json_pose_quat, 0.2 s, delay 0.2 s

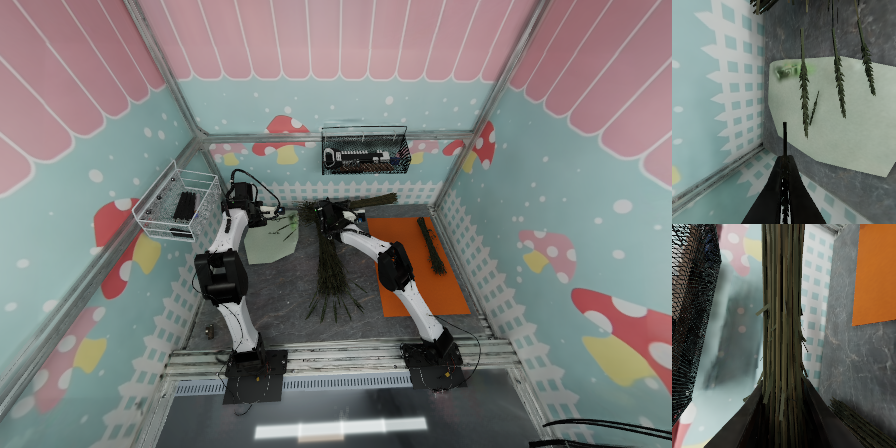R 562 -44 197, 82 -54 -18, -30 -15 -94, 38. L 518 328 187, 60 -8 -80, -80 -11 -59, 5. Camera -126 55 884, 65 -4 -76, -5 -100 2
{"right": {"position": [0.562, -0.044, 0.197], "rotation": [0.220, -0.458, 0.615, -0.603], "gripper": 0.038}, "left": {"position": [0.518, 0.328, 0.187], "rotation": [0.182, -0.698, 0.642, -0.259], "gripper": 0.005}}

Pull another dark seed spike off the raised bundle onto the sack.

{"right": {"position": [0.563, -0.041, 0.198], "rotation": [0.231, -0.453, 0.619, -0.599], "gripper": 0.000}, "left": {"position": [0.519, 0.336, 0.176], "rotation": [0.165, -0.708, 0.618, -0.299], "gripper": 0.000}}
